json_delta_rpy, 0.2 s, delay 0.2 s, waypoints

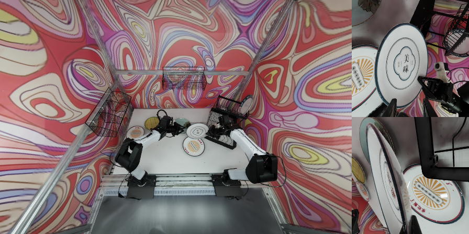R 306 -194 163, 32 49 -81, -51 -63 -59, 5. L 336 0 185, 28 -86 -43, 32 -34 89, 29. Camera -120 63 892, 64 -1 -77, 0 -100 0

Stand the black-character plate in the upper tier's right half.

{"right": {"position": {"x": -10.2, "y": -40.0, "z": 70.0}, "rotation": {"roll": -10.7, "pitch": -6.6, "yaw": -0.8}, "grip": 0.00}, "left": {"position": {"x": 20.1, "y": 29.9, "z": -40.0}, "rotation": {"roll": 4.8, "pitch": 0.0, "yaw": 15.0}}}
